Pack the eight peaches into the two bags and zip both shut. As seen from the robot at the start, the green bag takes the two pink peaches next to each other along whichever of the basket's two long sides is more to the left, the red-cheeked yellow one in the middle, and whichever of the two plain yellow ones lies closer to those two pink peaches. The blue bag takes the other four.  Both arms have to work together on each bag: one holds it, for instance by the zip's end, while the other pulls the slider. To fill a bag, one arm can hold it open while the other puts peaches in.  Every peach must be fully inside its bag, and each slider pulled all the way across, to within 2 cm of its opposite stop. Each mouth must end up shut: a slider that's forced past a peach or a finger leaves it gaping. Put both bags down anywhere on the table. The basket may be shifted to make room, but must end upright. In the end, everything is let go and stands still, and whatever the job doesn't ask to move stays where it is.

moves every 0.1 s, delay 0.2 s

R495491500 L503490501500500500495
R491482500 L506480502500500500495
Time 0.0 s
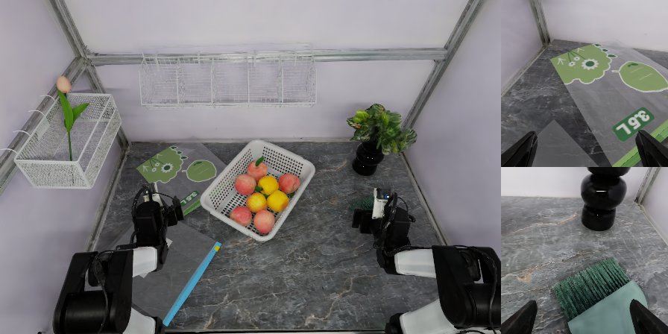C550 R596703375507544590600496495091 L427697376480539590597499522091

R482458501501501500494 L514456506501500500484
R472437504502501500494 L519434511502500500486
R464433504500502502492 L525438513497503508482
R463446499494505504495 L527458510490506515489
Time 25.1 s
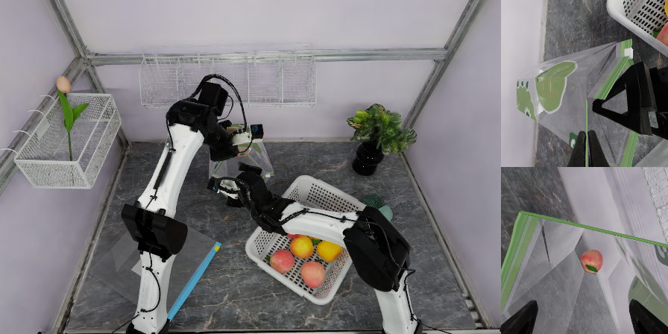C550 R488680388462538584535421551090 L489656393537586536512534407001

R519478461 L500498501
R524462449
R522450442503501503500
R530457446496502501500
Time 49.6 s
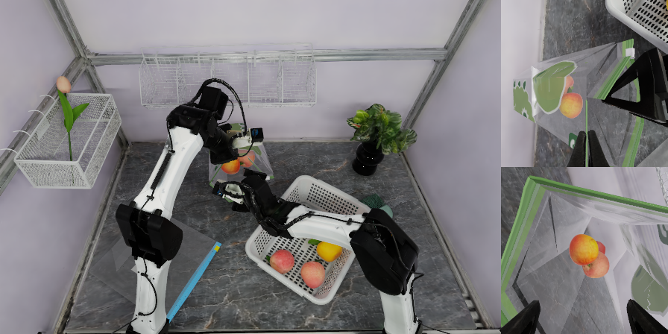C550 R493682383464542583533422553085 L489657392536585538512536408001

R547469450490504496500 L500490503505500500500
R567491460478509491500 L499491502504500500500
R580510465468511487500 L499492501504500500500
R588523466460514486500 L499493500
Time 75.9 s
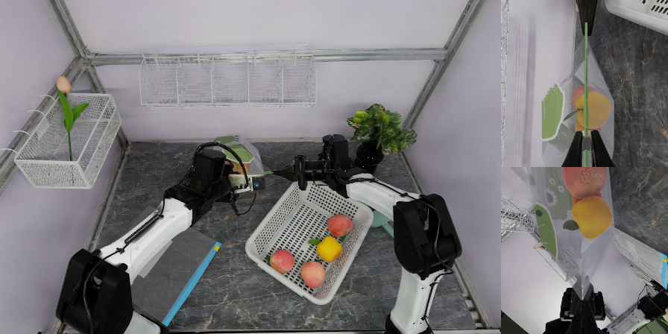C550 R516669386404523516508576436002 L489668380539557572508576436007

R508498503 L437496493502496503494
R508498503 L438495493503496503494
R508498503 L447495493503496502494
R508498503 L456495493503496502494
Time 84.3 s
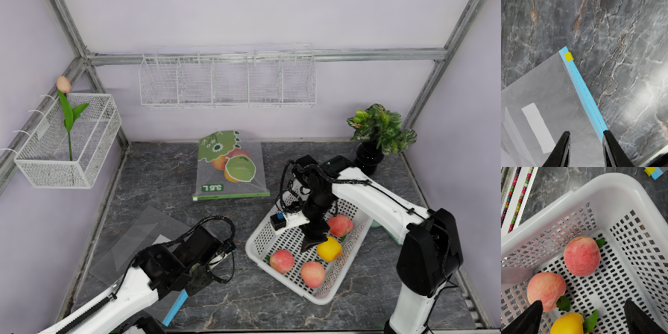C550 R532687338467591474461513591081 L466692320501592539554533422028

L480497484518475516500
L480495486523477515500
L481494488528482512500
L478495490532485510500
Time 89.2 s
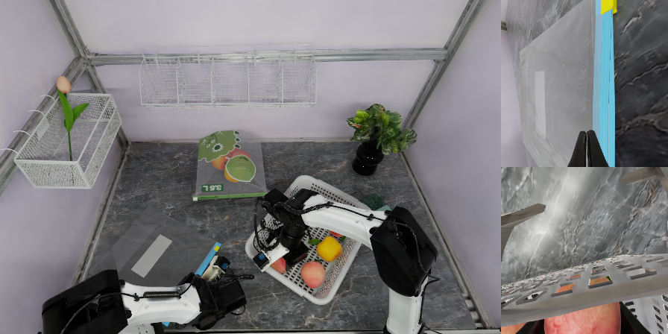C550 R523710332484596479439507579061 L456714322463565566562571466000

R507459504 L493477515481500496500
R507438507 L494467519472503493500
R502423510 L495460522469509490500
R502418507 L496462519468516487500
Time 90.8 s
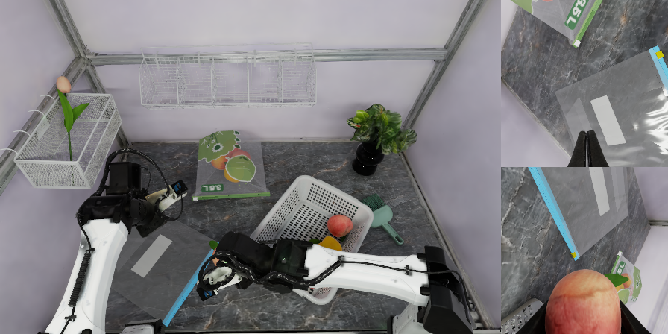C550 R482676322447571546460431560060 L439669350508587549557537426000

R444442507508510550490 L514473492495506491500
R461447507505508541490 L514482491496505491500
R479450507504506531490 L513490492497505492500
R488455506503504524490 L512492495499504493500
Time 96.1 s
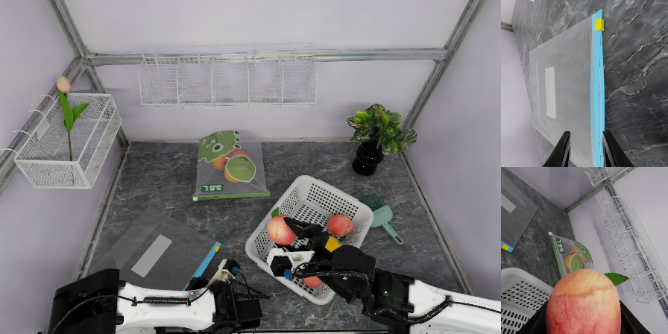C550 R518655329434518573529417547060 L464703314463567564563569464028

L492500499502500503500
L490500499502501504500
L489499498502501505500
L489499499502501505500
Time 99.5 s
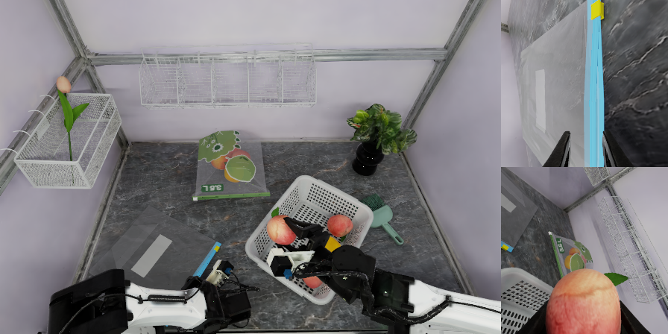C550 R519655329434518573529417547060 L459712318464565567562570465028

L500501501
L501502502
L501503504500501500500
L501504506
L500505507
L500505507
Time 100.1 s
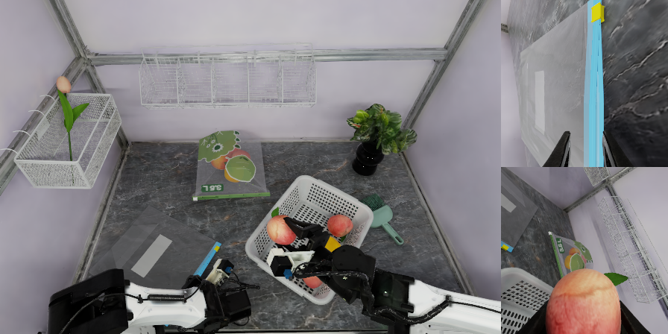C550 R519655329434518573529417547060 L459713319464565567562570466028

L500504507500502500500
L499504507
L499503507
L499503507
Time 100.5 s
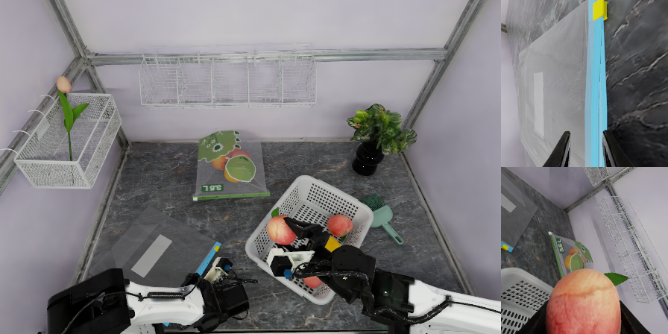C550 R519655329434518573529417547060 L458714321464565567562570465028

L498502504
L497501502500500500500
L498502500
hold
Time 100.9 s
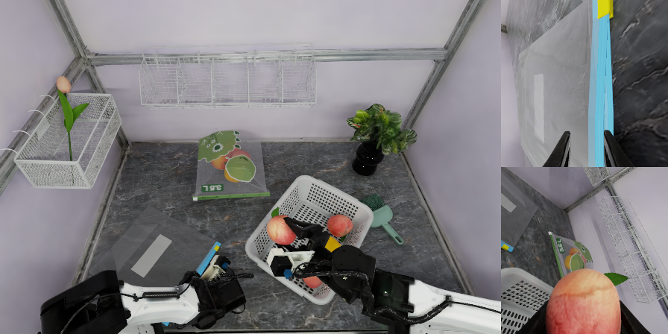C550 R519655329434518573529417547060 L456715323464565567562571465028

L500502499499500500472
L501502499499500500472
L501502499499500500489
L501502499
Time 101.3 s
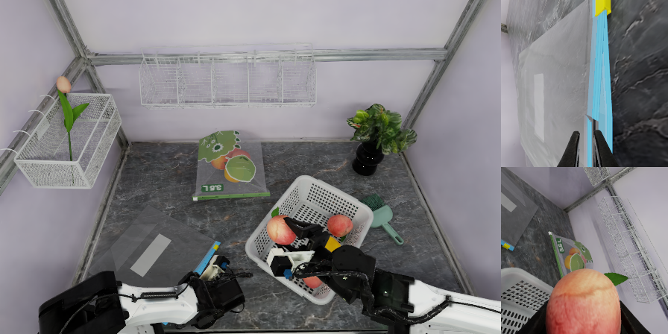C550 R519655329434518573529417547060 L456715323464564567562571466006

L501501499
L501501500
hold
hold
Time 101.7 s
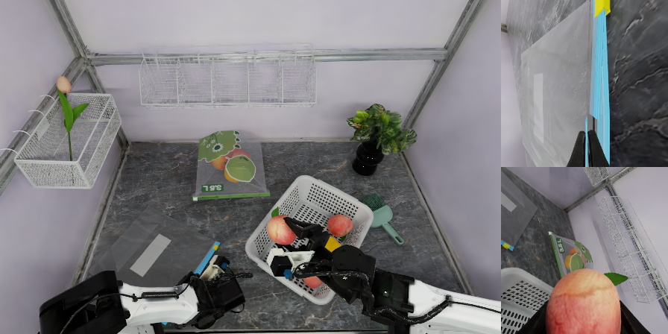C550 R519655329434518573529417547060 L455715323463564567561571465001

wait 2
L499495503495499499499
L497490506491499498499
L494475515482500495499
L493464520475503494499
R491500499500499500490 L492458523472509491499
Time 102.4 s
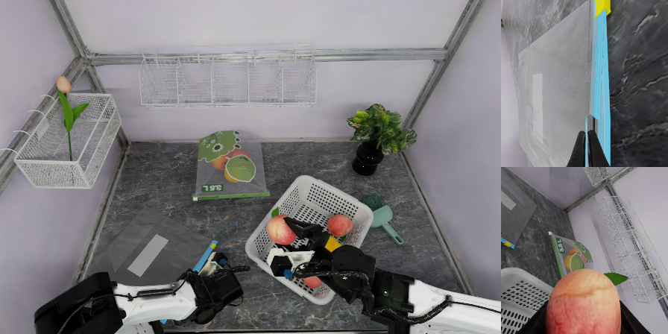C550 R519655329434518573529417547060 L454713324462568562564568464001

R482501498 L493461519470516490499
R459500496500497501490 L493464515474523487499
R440495493501496502490 L496464515479527484499
R428485492502495506490 L499462516488531483499
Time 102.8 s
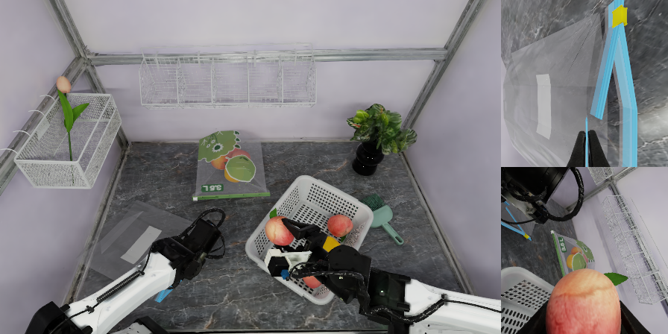C550 R516658329434521572526416548060 L448699335469583546572552455001

R425479493502497508490 L503459519495533481499
R426478494502498509490 L505457521503534484499
R425480493501498509490 L506455524510534485499
R427483492501497508490 L509453521512531488499
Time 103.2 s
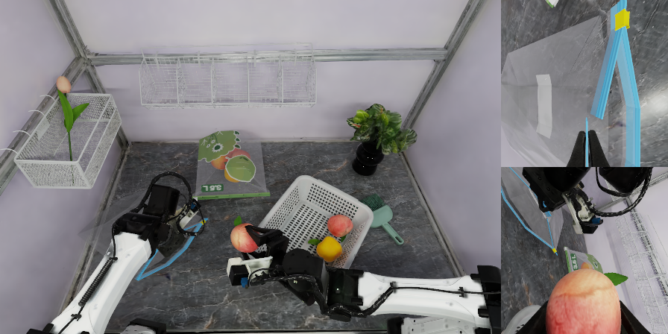C550 R494661327430524567519415550060 L442686342490591540570535437001

R427487492500497507490 L510451518511526490499
R436489492500498506490 L513449512506519491499
R444491492500498506490 L514449506501514491499
R461493493500499504490 L513456499497509492499
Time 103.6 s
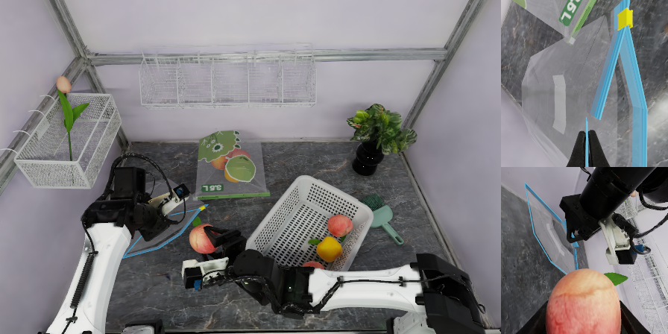C550 R471659325426521564519415550060 L440672349508587549558536427001

R472495495500499504490 L512463495495506492499
R483496496 L510477491494505493499
R489498496 L509484491495504494499
R492498495 L508492493497503495499
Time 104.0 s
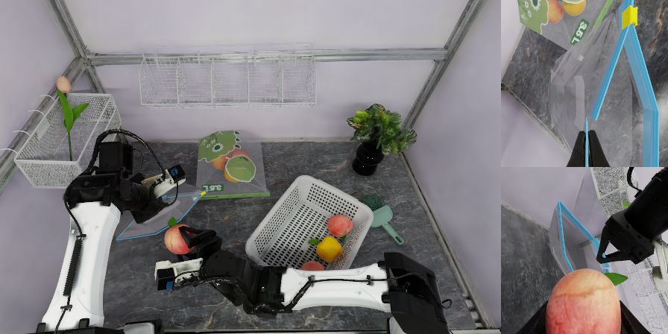C550 R459657324424519563520416550060 L441658352515587548555533423001

R492497495 L508494495499503496499
R492497495 L507495498501503496499
R492497495 L507494500502503497499
R494498496 L506493501502502497499
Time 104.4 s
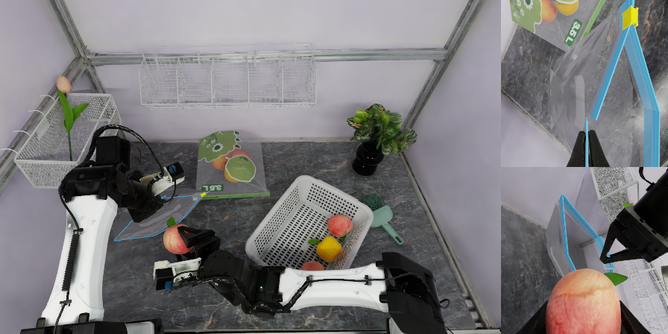C550 R458657324424519563520416550060 L441657350517589543554528421001

R497499498 L506493501502502497499
R499498500 L506494501502502497499
R500497501 L505496501502502498499
R500498501 L503498501
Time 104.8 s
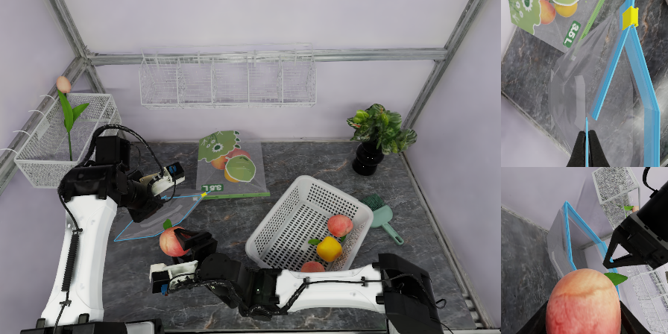C550 R457658323424518562521416550060 L442656349519588543554527421001

R500499500 L501498501
hold
hold
hold
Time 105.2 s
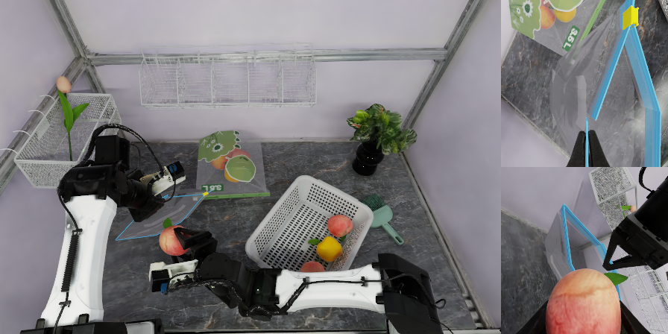C550 R457657323424517563522416550060 L443655350521588543554527420001

hold
R496499504
R492497509
R483492521
R478490531
R479501532499500496490
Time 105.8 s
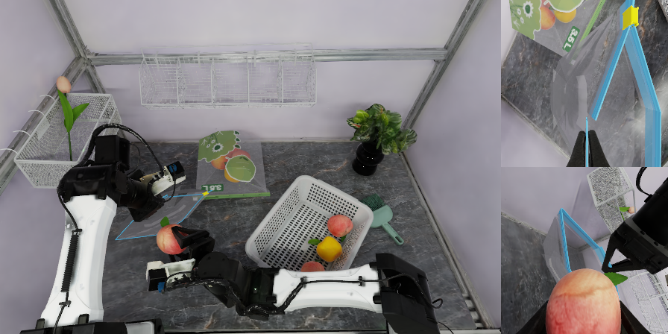C550 R454655323424516563524417550060 L443655350521588544553527420001

R485515529498500494490
R491534517498498492490
R495545510498498492490
R496547508498498493490
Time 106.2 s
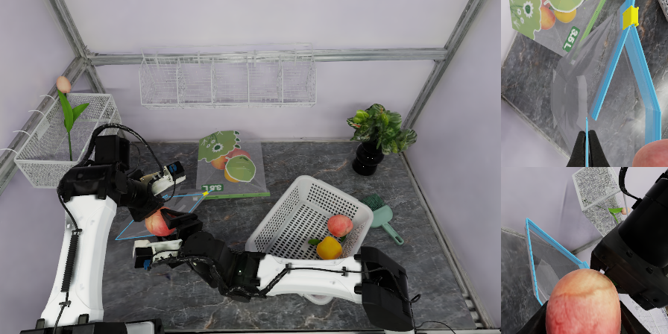C550 R448652332425514564527417549060 L443655350521588544553527420001

R498546510498498494490
R498544514496499493490
R498542517494499491490
R496538519492499490490
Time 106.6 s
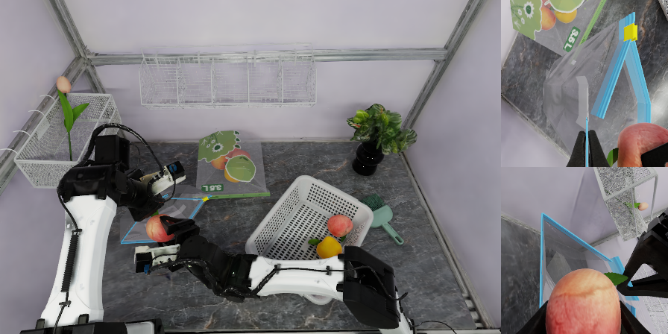C550 R445663334424519563522417551060 L443655350521587544553528420001

R495534521491499489490
R495529519492499490490
R498529516492499490490
R500528511493499490490
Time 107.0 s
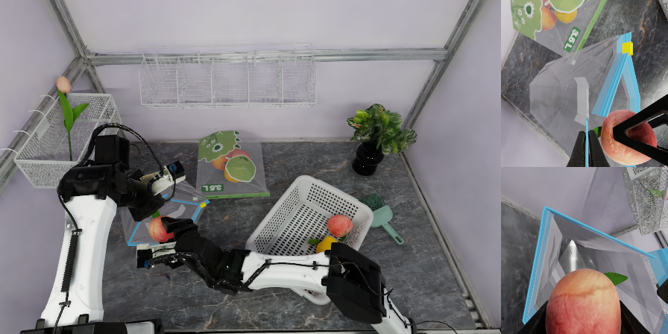C550 R443672339426527561517419556060 L443655350521587544553528420001

R502526507494499491490
R503521505496499493490
R504516504497499494490
R504513505497499495522
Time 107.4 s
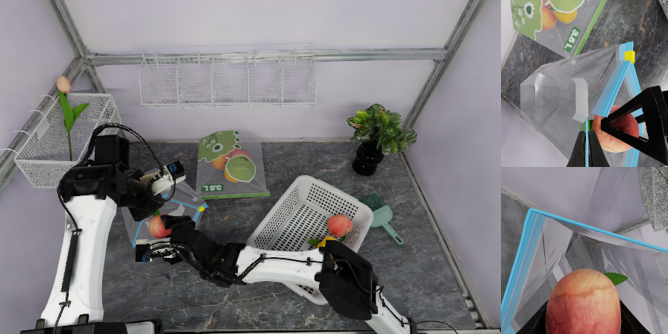C550 R441676341427533560513420559060 L443655350521587544553528420001

R504512505497499495522
R504512505498500496516
R504512505498500496500
R503509503499500497500
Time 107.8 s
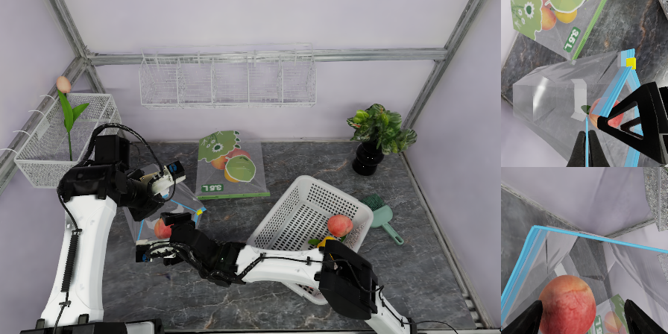C550 R442677342428535559511421560081 L443655350521587544553528420001

R502507500
R506500496
R510496491
R522489482
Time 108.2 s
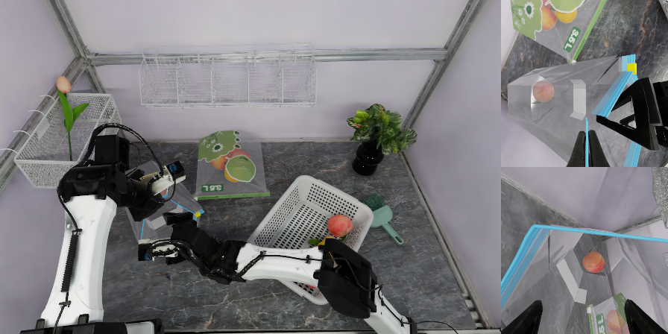C550 R442679342428538559509421561081 L443655350521587544553528420001

R533477473
R543459467
R545448461502501504500
R555450464498504501500
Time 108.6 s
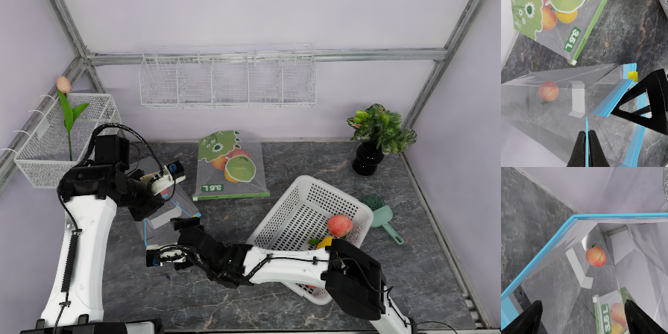C550 R449681339430542558505422563081 L443655350521587544553528420001

R565458472494508497500
R581477490487516490500
R593494502482521483500
R602509507477525479500
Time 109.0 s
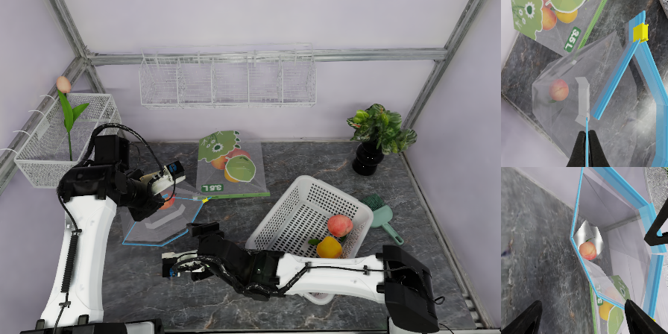C550 R465668329432544558506424565081 L443655350520587544553528420001

R609518510474528476500
R612515510473530476500
R610508506473531478500
R610504502472531480505
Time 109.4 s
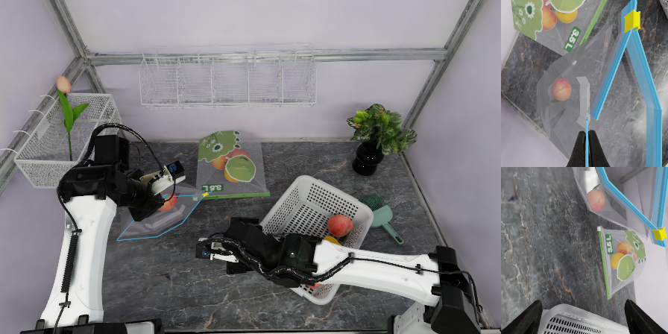C550 R491669332456568558510439579081 L443655350520587544553528420001

R610505498472532481505
R609505495471532481500
R607505492471532482500
R593510490474528484500
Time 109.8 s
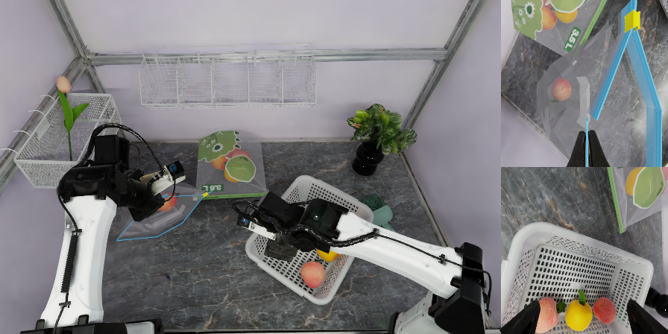C550 R522672338491588546529458586086 L443655350520587544553528420001

R579517488476523486500
R551527487483513490500
R531536487489505493500
R515534488493500496500
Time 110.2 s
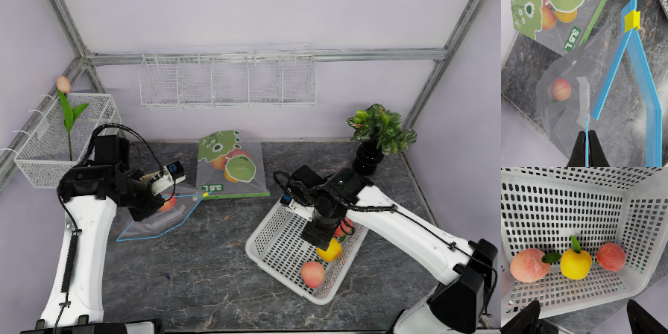C550 R550675341515596524552472580086 L443655350520587544553528420001

R506523493497498499500
R501509498
R502503498
R503501497
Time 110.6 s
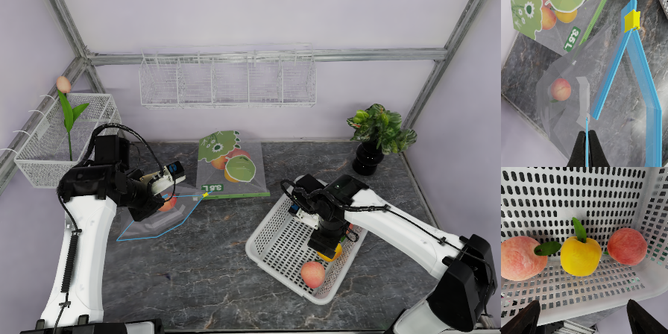C550 R555685339520597515554476581086 L443655350520587544553528420001

R505501495
R505501494499497499500
R506501494499497498500
R505499495
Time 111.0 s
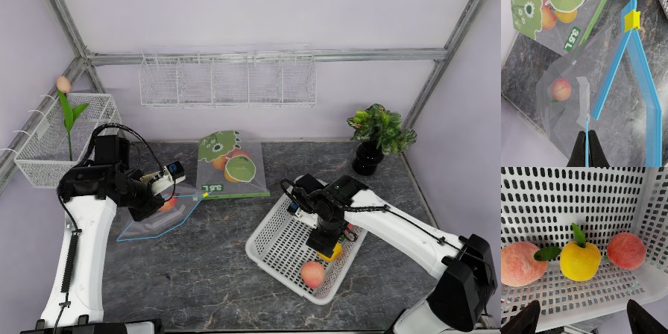C550 R554685340519597516555476580086 L443655350520587544553528420001

R503496497
R503496497
R503497498
R502499498
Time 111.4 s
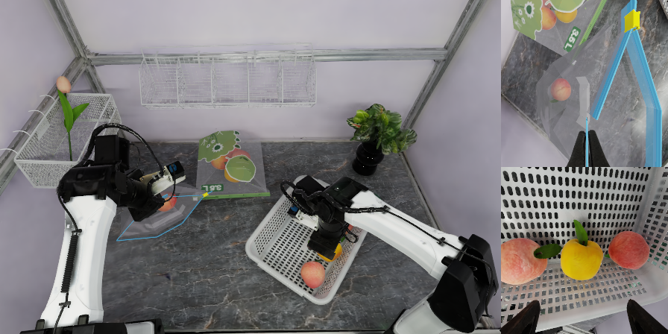C550 R555686339519597515553477582086 L443655350520587544553528420001

hold
hold
hold
hold
